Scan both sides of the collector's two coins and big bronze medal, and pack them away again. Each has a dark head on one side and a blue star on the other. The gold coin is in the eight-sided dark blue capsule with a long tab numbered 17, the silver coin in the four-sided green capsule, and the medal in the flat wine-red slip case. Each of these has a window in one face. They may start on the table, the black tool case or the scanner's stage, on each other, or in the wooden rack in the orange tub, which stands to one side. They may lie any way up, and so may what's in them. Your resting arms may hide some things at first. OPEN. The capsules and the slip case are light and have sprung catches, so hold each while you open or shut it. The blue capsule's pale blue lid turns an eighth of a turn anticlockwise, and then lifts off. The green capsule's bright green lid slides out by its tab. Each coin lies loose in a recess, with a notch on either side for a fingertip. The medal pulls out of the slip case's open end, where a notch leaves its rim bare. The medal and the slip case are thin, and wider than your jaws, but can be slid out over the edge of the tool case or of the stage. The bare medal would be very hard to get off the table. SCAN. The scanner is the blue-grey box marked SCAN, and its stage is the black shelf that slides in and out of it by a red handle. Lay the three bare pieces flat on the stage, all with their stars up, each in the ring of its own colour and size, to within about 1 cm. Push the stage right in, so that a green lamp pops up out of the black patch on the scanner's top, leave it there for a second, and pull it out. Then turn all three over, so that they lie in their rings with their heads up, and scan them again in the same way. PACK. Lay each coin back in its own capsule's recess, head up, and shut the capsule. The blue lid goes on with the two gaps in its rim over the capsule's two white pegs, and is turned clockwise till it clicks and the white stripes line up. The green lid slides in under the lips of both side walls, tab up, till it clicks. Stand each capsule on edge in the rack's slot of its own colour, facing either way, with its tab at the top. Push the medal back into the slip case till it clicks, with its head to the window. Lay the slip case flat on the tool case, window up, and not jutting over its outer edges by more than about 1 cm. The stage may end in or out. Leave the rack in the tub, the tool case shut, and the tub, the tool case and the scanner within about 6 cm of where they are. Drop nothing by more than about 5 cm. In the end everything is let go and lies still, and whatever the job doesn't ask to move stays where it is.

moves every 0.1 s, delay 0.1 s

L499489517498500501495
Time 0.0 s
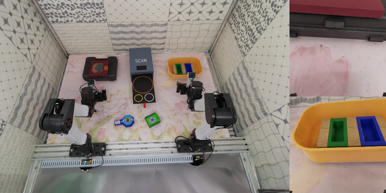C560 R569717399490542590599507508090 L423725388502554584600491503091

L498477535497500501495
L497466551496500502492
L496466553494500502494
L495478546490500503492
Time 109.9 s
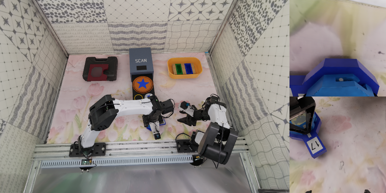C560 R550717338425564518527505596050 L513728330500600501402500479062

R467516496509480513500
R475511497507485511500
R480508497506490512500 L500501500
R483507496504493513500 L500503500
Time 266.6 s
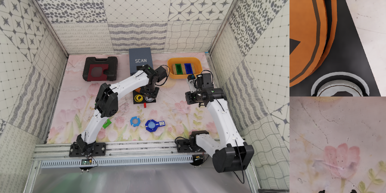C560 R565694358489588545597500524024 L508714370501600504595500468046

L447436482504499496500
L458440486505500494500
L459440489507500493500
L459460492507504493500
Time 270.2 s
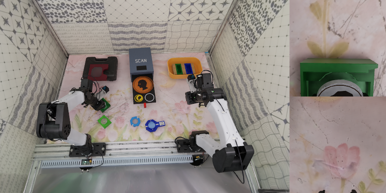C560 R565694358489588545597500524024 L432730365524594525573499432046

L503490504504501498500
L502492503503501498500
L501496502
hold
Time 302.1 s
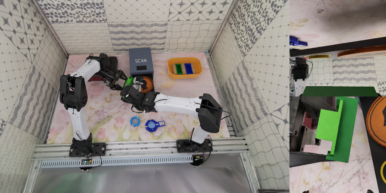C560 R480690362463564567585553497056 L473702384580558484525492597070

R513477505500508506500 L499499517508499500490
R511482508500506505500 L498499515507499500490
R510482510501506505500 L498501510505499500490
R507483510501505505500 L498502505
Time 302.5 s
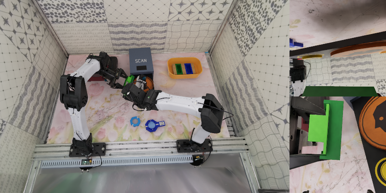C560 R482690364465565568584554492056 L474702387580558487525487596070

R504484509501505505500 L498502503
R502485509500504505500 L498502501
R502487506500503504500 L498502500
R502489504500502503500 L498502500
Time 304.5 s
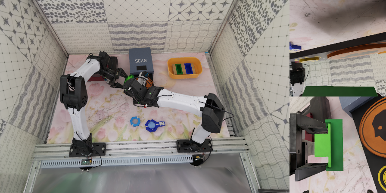C560 R483686367465563570580558488056 L473702388580559488524486596070

hold
R494507510503501499500
R490512519505502498500
R489513521505502498500
R487519522504501497500
R486518519503499497500
R486515518502499498500
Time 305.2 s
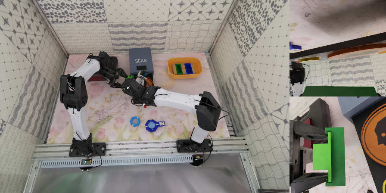C560 R480689373468561573581558488056 L473702388580559488524486596070

R487513514
R489513511
R490513510
R490514510
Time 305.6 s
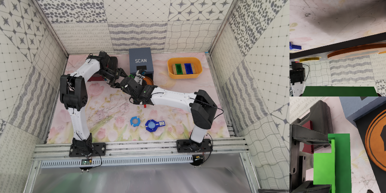C560 R479690376468560574581558488056 L473702388580559488524486596070

R490515510
R489516509500497499500
R490516508499497499500
R490514506499497499500
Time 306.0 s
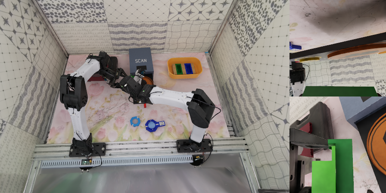C560 R478692378469559574581558488056 L473702388580559488524486596070

R491513503499497499500
R491512501499497500500
R492512501498497500500
R493513500498497499500
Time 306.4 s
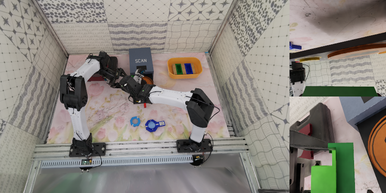C560 R477692379468559574580558488056 L473702388580559488524486596070

R493513500498497499500
R494512500498498499500
R496509500
R498504500
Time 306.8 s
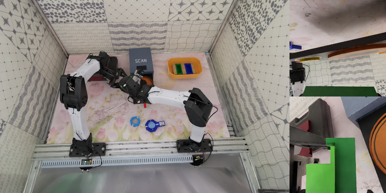C560 R476695379467561573581557489056 L473702388580559488524486596070

hold
hold
R501499500500500500460
R501500500500500500460
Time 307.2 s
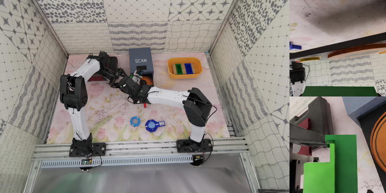C560 R475695379467560573581558489038 L473702388580559488524486596070

R501500500500500500476
R499498500501500501491
R499498500501500501491
R499498500501500501491
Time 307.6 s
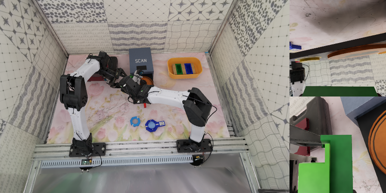C560 R476696379468561572582557489023 L473702388580559489524486596070

R499498500
R499498500
R499498500
R500498500
R500498501
R500498501
R500497500
R500497500
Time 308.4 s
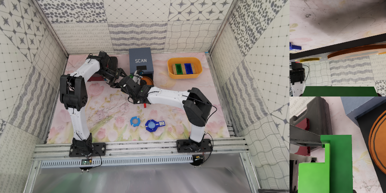C560 R476696379467561572581557489023 L473702388580559489524486596070

R500498501
R500497501
R500498500
R500498500
R500498501
R500498501
R500498500
R500498500
R500498501
R500498501
R500498500
R500498500
hold
R500498501
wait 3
L500500500500500500516
L500500500500500500516
L499500500500500501512
R502501499 L498503500
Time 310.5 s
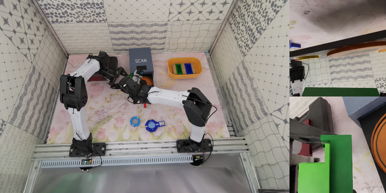C560 R475695379466559573580558489023 L473702388581557488524486596085

R502502499 L498503501
R502502498 L498503501
R502502498 L487496504
R502502499 L478489506
R516498493 L475485506
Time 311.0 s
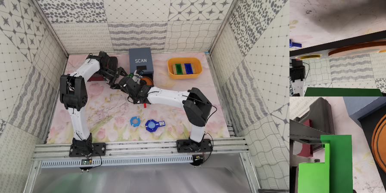C560 R475695379467560573581558489023 L472700388581558488524486596085

R529494488 L474487506
R540490482 L477493501
R531490488 L485499499497502502500
R531494495499499498490 L493503493500505505500
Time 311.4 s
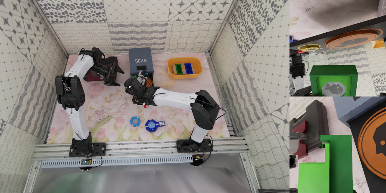C560 R485691376467559574580559489023 L465693390581558491523483596085

R533502500497498496490 L499507487502508508500
R542508500496497494490 L501508483504511511500
R544509506495496492490 L501504481507512512494
R539509512495494491490 L501499480509513512494
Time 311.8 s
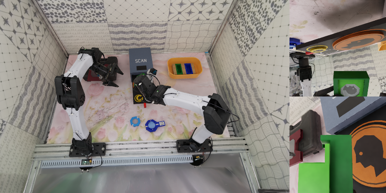C560 R498690378470561574582556487023 L465695386576564486532483593083

R535512517494492489490 L499495481510513512500
R521515510494492491490 L497497486507509509500
R520515509493491491490 L497499487507509510500
R521513512494491492490 L497500487508509511500
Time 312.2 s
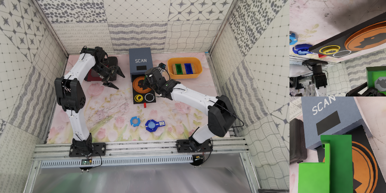C560 R509691385475565571587548487023 L466692381568571484542480588080

R526512518494491491490 L498498484509511512500
R519509516495493494490 L499498487507509509500
R516508517495492493490 L499500488507509510493
R517510519494491493490 L499503489507509511493
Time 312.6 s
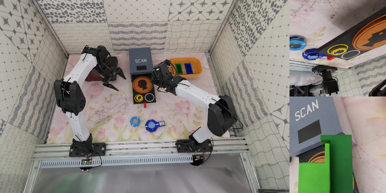C560 R519692391478569568591541488023 L467691377561578483552477582077

R522514523493491492490 L501503488509511512500
R518513518494493494490 L500501490507509509500
R517513517494492493490 L501501492507509509500
R517513518494491493490 L502503493508509510500
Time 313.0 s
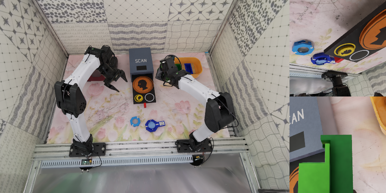C560 R528694398481574565594533489023 L469690374553583483562477575073

R522513524494491492490 L504504493509511512500
R518512519495493494490 L503501495508509510500
R518513518494493494490 L505500497509508509493
R519513519493492494490 L506500500510508510493
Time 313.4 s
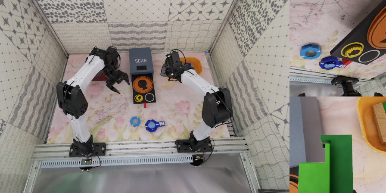C560 R537695405486577563596525491023 L472691370543588482571479568071

R523514525493491493490 L508500500512510511500
R518513519494493495490 L507499502510508509500
R519515517493493494490 L508501503510508509500
R519515517493492494490 L509503505510508510500
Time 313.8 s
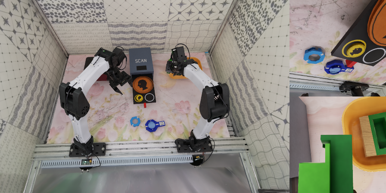C560 R545696413490580560598517494023 L476691369535592485578480559067

R524515524493492493490 L513505505511510511500
R518515517494493495490 L511507505508508509500
R521517517493494495490 L512512506507508510500
R521517518492493495490 L512516508507508512500
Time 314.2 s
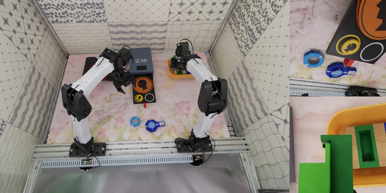C560 R553698420494582557600510497023 L481689368528595490584480550067

R525517524492493494490 L516516509509509513500
R519516517493494496490 L513514508507508511500
R517522512493495496490 L514513507508509512500
R512525509493494497490 L512513509508508512500
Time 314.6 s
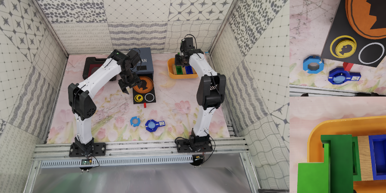C560 R561699427497584554600503501023 L486691368520598494590484541067

R512526512493495497490 L513514509509508512500
R509525511494495498490 L511514507507508511500
R506524506495497500490 L507517507505506511500
R501522502496498501490 L504519509504504510500
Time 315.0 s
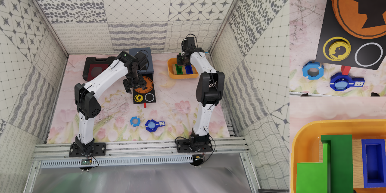C560 R565703430499586552600498504023 L491693368512599499594489533067

R497521501497498502490 L501520509502503509500
R496523501497498502490 L502520508502503509500
R496526501497499502490 L503519507502503508500
R496528500496499502490 L504518507502503508500
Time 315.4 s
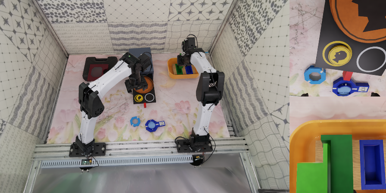C560 R565704431499585552600498505023 L491696369507600499595493532067

R496528500496499502490 L503518506501503507500
R496526501497499502490 L502516507501502506500
R496524500497499502490 L500514507501502506500
R496521500497499502490 L500511507502502505500
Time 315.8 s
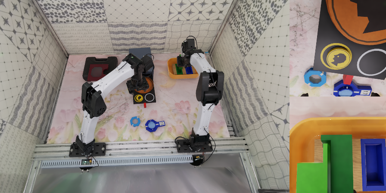C560 R565706430499586552600498505023 L492698369505600499595496530067

R496519501497499502490 L500510506502502505500
R496518501497499502490 L500510506502501504500
R496519500496499502490 L500510506502501504500
R496517499496499502490 L500509505501501504500
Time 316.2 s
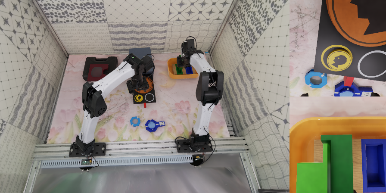C560 R565709431499586551600498505023 L492699369502600499596498529067

R497512499497499502490 L501507504
R497505499 L501502503
R498500499
hold
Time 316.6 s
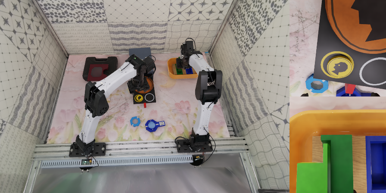C560 R565711431498587549600499506023 L492700370500600500596500529067

hold
hold
hold
hold
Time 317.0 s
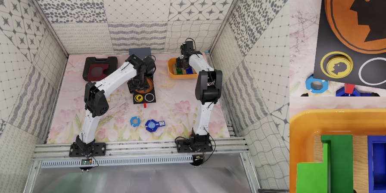C560 R564712431498587549600499506023 L492700370500600500596500529067

R501500500
R501502501
R502504501
R502504502
R502504502
R502503502
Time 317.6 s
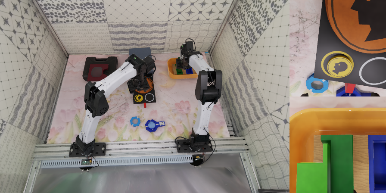C560 R564712431498587549600499506023 L492700370500600500596500529067

R502503501
R502503501
R502503501
R502502501
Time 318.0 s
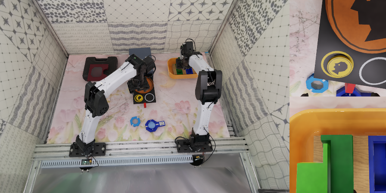C560 R564712431498587549600499506023 L492700370500600500596500529067

R502502501
hold
hold
hold
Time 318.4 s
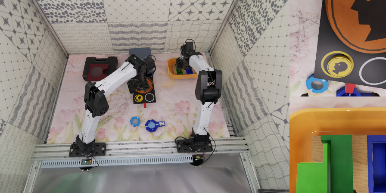C560 R565713431498587549600499506023 L492700370500600500596500529067

hold
R499502500
R499505501
R500507500
R500510499
R500511499
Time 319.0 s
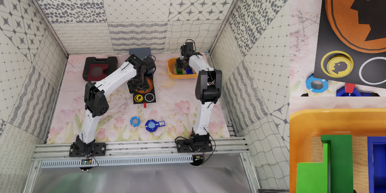C560 R565714431498587549600499506023 L492700370500600500596500529067

R500511500
R499511500
R499512499
R499511499
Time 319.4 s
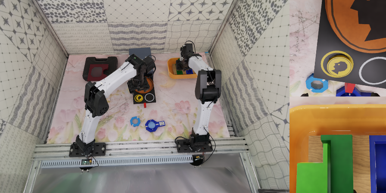C560 R565718431498587549600499506023 L492700370500600500596500529067

R499510499
R499510500
R499510500
R499507500
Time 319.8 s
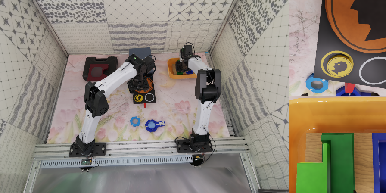C560 R565720431498587549600499506023 L492700370500600500596500529067

R499505499
R499502499
R499502499
R499502499
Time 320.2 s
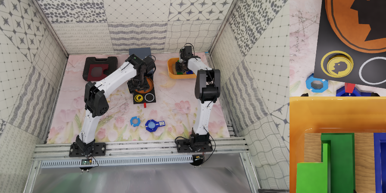C560 R565721431498587549600499506023 L492700370500600500596500529067

R499502499
R499502499
R499502499
R499502498
R499502498
R499502498
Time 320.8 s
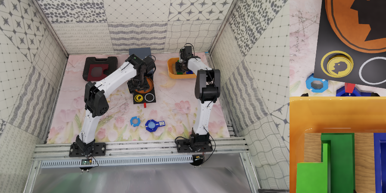C560 R565721432498587550600499506023 L492700370500600500596500529067

R500502497
R500502497
R500501497
R500501497
R500501497
R500501497
R500501497
R500501497
R500501497
R500501498
R500501498
R500501498
R500501498
R500501498
R500501498
R499501498
R500501498
R500501498
R500501498499501500518
R500501498499501500518
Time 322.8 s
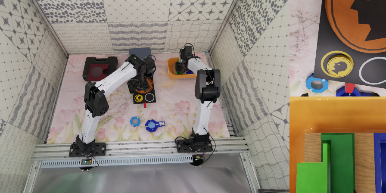C560 R565721431498587549600499506027 L492700370500600500596500529067

R500500500500501500514
R501496505
R501495507504501500500
R501495508504501500500
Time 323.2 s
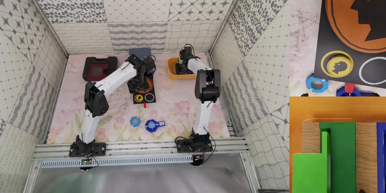C560 R565722429498589546600499506041 L492700370500600500596500529067

R500480501504501500500
R500466493503501500500
R501451487
R501439483
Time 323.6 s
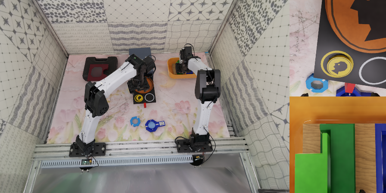C560 R565719428498588547600499505041 L492700370500600500596500529067

R500438481503498500500
R499443479503496501500
R494464470503489503500
R488482462503482505500
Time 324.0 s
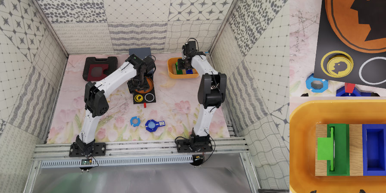C560 R565703423496586550600501508041 L492700370500600500596500529067

R484497455503477506500
R483501458505474507500
R481498464508472508500
R480495467510471509500
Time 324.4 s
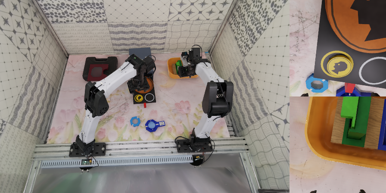C560 R562707406480587545596508527041 L492700370500600500596500529067

R478493467511471509500
R477494465511471509500
R477495464511471509505
R478496463511470510505
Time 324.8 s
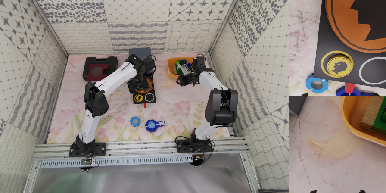C560 R557709392459581541583516553044 L492700370500600500596500529067

R478496462510470510500
R478497460510470510500
R477498457509470510500
R477499454508470511500
